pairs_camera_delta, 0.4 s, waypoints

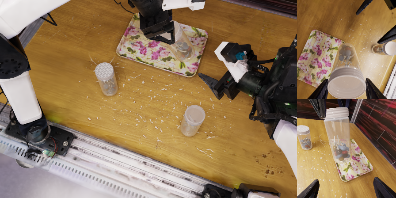R 168 -91 629, -62 -50 60, 65 -76 5, 89. L 49 -168 600, 47 34 81, 6 91 -41, 55. Camera 735, 0 -42 -91

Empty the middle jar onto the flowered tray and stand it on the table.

R: position x=-44 y=-32 z=+8 rotation rx=+4.2 ry=-2.0 rz=-6.1 grip=-5 | L: position x=+2 y=-3 z=-5 rotation rx=+0.5 ry=+1.5 rz=-0.6 grip=-41
